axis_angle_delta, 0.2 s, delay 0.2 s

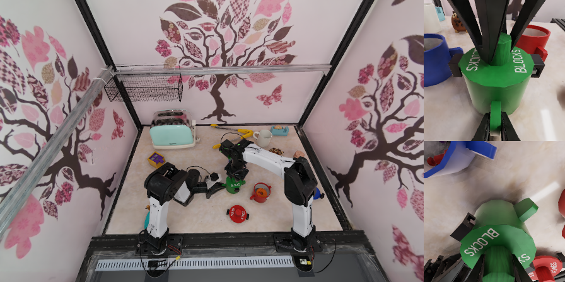R 274 -48 88, -4 3 -100, -62 -79 0, 28. L 262 16 32, 18 -94 -30, -98 -19 1, 10. Camera -139 68 879, 65 0 -76, -2 -100 -1

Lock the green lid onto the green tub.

right position: 0.1 0.4 -0.1; rotation: 0.27 0.01 -0.96 2.1; gripper: 4.8
left position: 0.2 0.1 0.0; rotation: 0.12 0.13 0.98 1.1; gripper: 3.4
